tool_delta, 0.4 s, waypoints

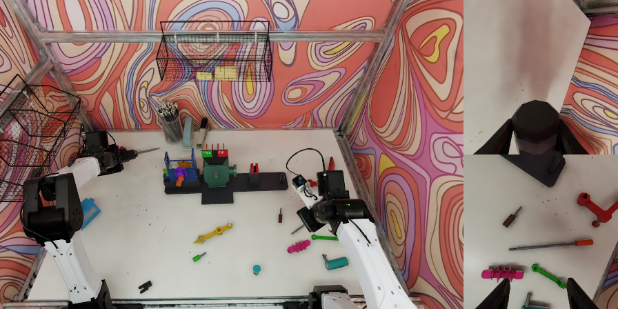R 242 732 382, -1 89 47, 85 -24 47, 58. L -454 801 652, -14 73 67, -21 -68 70, 46. Camera 880, 0 77 64, 100 0 0

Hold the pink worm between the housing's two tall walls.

R466464527524482416501 L494532372428480513485
